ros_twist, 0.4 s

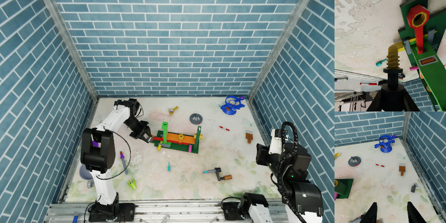R 188 -342 292, 84 -17 -52, -20 -98 1, 42. L 317 151 139, -18 -52 -83, 83 -54 15, 30. Camera -126 62 903, 64 -1 -77, -1 -100 1

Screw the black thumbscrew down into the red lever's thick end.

right_twist: {linear: {x: 0.000, y: 0.000, z: 0.000}, angular: {x: 0.00, y: 0.00, z: 0.00}}
right_gripper: {position: 0.042}
left_twist: {linear: {x: 0.141, y: 0.018, z: -0.024}, angular: {x: -0.50, y: 0.40, z: 0.46}}
left_gripper: {position: 0.015}
